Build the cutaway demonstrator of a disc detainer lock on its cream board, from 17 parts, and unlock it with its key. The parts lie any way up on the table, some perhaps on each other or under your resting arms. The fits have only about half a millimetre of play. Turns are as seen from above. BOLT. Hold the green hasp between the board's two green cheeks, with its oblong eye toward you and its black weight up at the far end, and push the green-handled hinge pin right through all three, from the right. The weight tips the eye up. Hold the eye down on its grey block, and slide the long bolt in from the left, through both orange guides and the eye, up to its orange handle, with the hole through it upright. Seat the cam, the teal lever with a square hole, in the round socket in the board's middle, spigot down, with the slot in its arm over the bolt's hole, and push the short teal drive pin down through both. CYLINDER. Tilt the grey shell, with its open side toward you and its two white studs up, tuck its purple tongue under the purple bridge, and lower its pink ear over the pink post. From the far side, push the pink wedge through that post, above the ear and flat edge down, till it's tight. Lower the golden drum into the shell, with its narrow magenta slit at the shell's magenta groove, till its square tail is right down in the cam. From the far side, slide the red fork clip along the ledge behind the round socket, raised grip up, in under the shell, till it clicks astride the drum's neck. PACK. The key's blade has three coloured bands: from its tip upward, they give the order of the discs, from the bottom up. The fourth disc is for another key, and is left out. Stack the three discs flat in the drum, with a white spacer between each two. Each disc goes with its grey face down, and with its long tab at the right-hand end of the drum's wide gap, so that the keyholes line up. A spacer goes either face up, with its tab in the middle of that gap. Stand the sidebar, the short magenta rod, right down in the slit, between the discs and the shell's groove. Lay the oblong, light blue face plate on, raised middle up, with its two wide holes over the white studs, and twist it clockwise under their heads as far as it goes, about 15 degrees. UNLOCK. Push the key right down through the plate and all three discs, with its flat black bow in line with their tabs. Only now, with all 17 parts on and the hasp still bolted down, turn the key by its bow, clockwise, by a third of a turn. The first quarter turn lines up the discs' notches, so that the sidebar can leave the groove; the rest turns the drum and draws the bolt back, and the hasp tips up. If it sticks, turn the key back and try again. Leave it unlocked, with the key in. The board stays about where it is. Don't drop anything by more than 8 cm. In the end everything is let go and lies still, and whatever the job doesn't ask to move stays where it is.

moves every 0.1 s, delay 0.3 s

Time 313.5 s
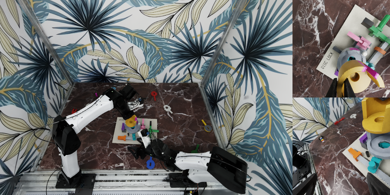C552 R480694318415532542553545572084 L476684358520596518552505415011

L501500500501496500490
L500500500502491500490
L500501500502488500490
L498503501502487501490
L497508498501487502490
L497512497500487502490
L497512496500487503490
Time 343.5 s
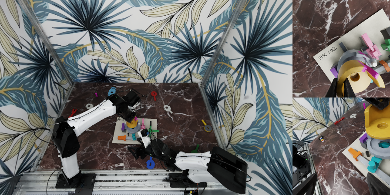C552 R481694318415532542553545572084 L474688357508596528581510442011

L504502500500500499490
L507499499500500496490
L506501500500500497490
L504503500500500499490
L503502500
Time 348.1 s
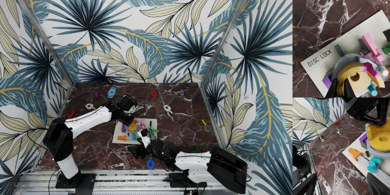C552 R481694318415532542553545572084 L474699357522593530583499444011

L499498504502501498490
L499500504
L498501504
L498504503
L498506503501501499490
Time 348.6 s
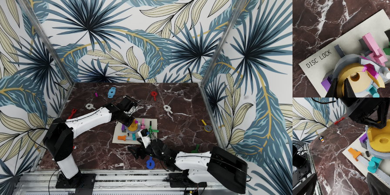C552 R481694318415532542553545572084 L474700357522593530582499443011

L497509502
L500500500
hold
hold
L498500501
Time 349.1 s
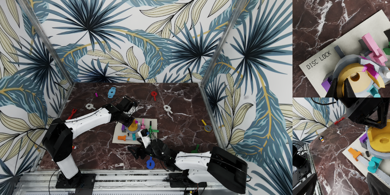C552 R481694318415532542553545572084 L474700357523592531581499442011

L498503501499499501490
L498505501
L497508501
L497511502
L496513502
L496516502
L496513502
L497511502500498500490
L497511502
L497511503
L497511503
L497511503
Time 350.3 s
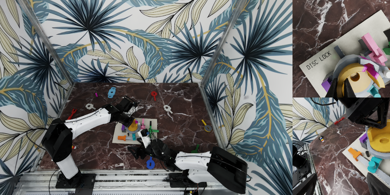C552 R481694318415532542553545572084 L474700357524592532581499441011

L497511503
L497511503
L497511502
L497511502
L498505502499499500490
L499499502500500500490
L499500502500500500514
L499500502500499500508
L498500502500499500506
L498500501
L498500502
L498500502
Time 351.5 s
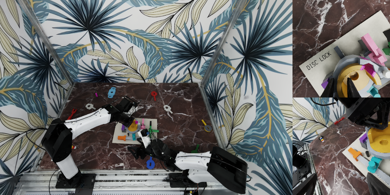C552 R481694318415532542553545572084 L474700357524592532581499442020

L498500502
L499498501
L499496501
L499496500
L499496501
L500496500
L500496501
L500496501
L499496501
L500496501
L500497501
L500498501
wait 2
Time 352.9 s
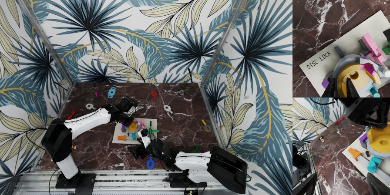C552 R481694318415532542553545572084 L474700357524592532581499442019

L496484493499501501500
L491468485498501502500
L480471496497499504500
L469479509497497505500
L462493518496496507500
L466502515496496507500
